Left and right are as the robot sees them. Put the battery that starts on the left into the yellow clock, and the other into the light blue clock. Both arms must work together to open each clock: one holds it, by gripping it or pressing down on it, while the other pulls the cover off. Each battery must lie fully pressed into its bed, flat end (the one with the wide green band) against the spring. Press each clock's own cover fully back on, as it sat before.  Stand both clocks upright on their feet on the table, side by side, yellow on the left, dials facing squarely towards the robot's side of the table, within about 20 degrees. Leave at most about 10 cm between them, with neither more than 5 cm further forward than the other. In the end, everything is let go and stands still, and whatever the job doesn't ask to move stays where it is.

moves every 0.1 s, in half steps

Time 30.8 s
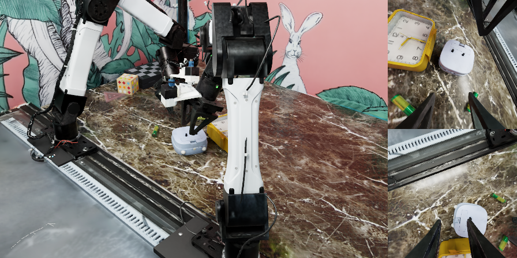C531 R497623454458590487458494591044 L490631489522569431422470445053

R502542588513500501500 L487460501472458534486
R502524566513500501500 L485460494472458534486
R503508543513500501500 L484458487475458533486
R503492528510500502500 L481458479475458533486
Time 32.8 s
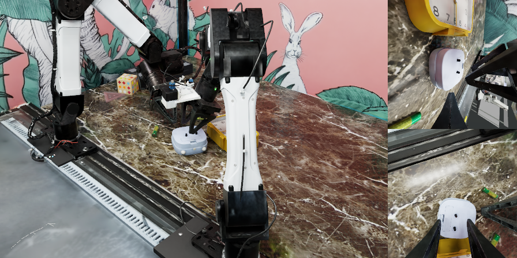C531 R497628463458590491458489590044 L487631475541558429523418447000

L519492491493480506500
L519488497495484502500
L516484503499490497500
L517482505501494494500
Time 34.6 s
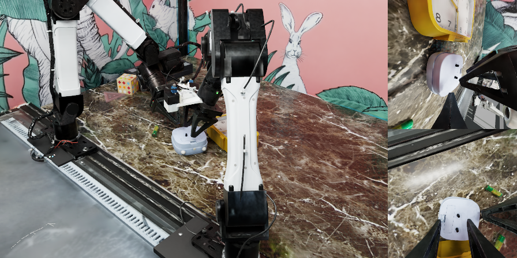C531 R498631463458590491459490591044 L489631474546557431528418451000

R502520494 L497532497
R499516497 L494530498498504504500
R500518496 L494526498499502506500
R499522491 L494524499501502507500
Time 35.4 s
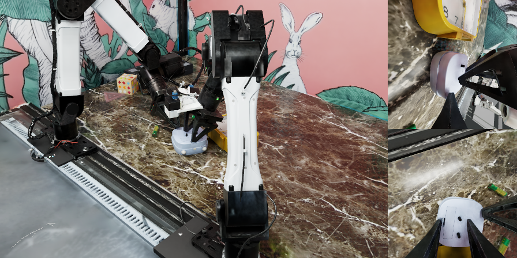C531 R498634463457590493460488591044 L489634473544557430529418451000

R499518491 L490524502503502508500
R501514492 L492522503506500507500
R501514492 L492522503504500506500
R501514492 L492522503504500506500
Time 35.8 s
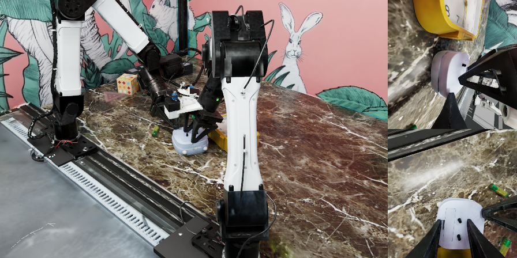C531 R498635463457590493460488591044 L489634473544557431529418451000

R501514492 L492520503504500506500
R501512492 L493518501504500506500
R501512492 L495514502504500506500
R501512492 L495514502502500505500
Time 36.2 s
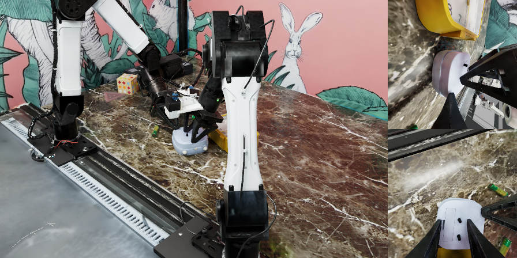C531 R498635463456590493460488591044 L489635474544557431529418451000

R501512492 L495514502502500505500
R501512492 L495514502
R501512492 L495512502504500506500
R501512492 L494512504504500506500
R501512492 L494512504504500506500
R501512492 L494512504504500506500
R501512492 L494512504505500504500
R501512492 L494512504505500504500
R501512492 L494512504504500506500
R501512492 L494512504504500506500
R501512492 L494512504504500506500
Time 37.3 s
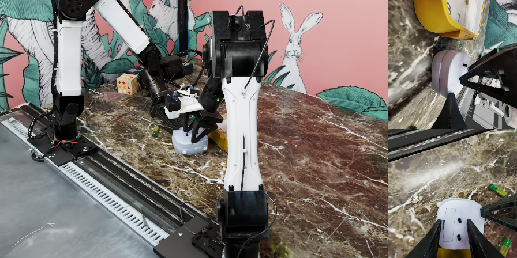C531 R498635463456590493460488591044 L489635473544556430529417451000

R501512492497498497495 L494512504505500504500
R501512492497498497495 L496512505505500504500
R501512494497498497495 L496512505505500504500
R502512496500498496495 L494512504504500506500
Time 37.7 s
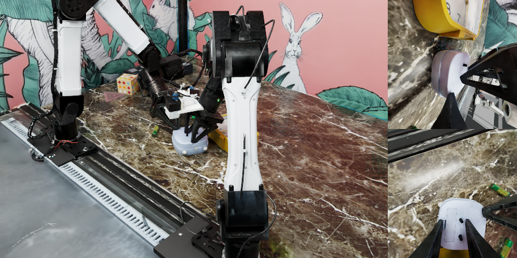C531 R498635462456590492460489591037 L489635473544556430528417451000

R502512496500498496495 L494512504504500506500
R503510499500500496495 L494512504504500506500
R503512499500500496495 L496512505504500506500
R503512497500500496495 L496512505504498506500
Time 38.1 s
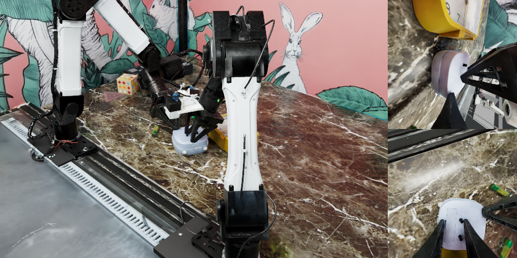C531 R498635463456589492460488591033 L489635473544556430528417451000

R503512497500500496495 L496512505504498506500
R503512497500500496495 L496512505504498506500
R503512497500500496509 L494512504504498506500
R503512497 L494512504504498506500
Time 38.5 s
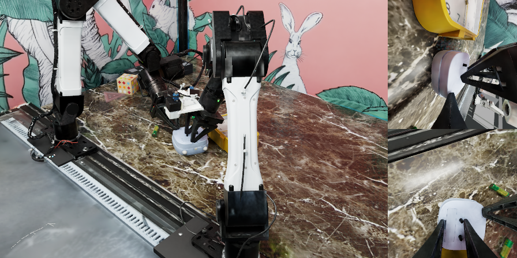C531 R498635463456589492460488591033 L489635473544556430528417451000

R503510497492498492500 L494512504504498506500
R505510498485496489500 L494512504504498506500
R505510498478496486500 L494512504504498506500
R504510500475494483500 L494512504504498506500
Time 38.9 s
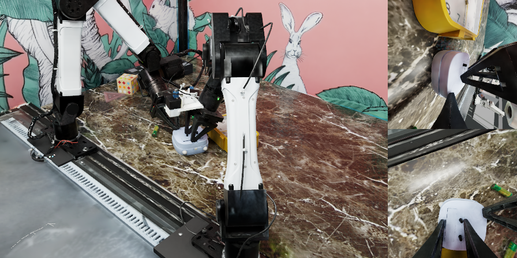C531 R498635463457589486460495591033 L489635473544556430528417451000

R504510500476492481500 L494512504504498506500
R506510501476492479500 L494512504504498506500
R507512499484494482500 L494512504504498506500
R507514499491496485500 L494512504504498506500
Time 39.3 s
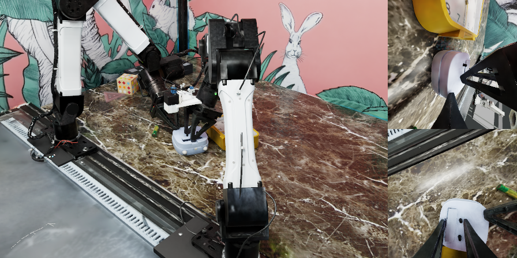C531 R498634463461589475457507590032 L489635473544556430528417451000

R506514501497496488500 L494512504504498506500
R506514501498496488500 L494512504504498506500
R506514501498496488514 L494512504504498506500
R506516501498496488510 L494512504504498506500
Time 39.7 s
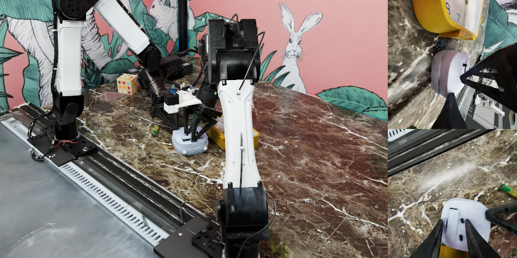C531 R498634462462589473457509590041 L489635473544556430528417451000

R505516504500498489500 L494512504504498506500
R502516510503498493500 L494512504504498506500
R503516508503498493500 L494512504504498506500
R503516508503498493500 L494512504504498506500
R503516508503498493500 L494512504504498506500
R501510507503498493500 L494512504504498506500
R499502506502498494500 L494512504504498506500
R499496506502498494500 L494512504504498506500
